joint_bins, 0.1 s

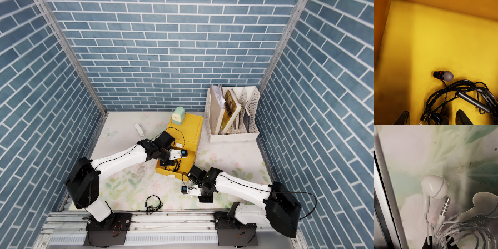R joints 54 71 39 -55 -2 -33, 104 -155 51, -1 5 -100, 100 -6 -1, 14. L joints -45 97 73 -39 5 44, 280 6 122, 26 -37 -89, -96 -5 -26, 44. Camera -117 -51 891, 64 -2 -77, -1 -100 2

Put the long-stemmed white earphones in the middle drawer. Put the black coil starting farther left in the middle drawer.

128 128 128 128 128 128 0 128 128 128 128 128 128 127
